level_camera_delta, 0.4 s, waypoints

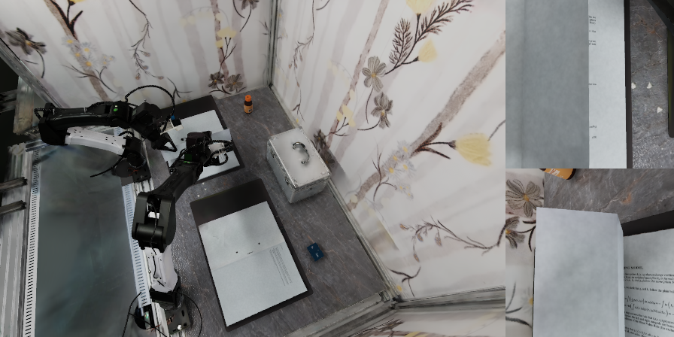R -167 878 628, 22 53 82, 23 79 -57, 95. L -326 882 604, 59 80 -14, 35 -41 -84, 0. Camera 1012, 0 86 50, 100 0 0

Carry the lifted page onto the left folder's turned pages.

R501501500500500500501 L479472529500505502499
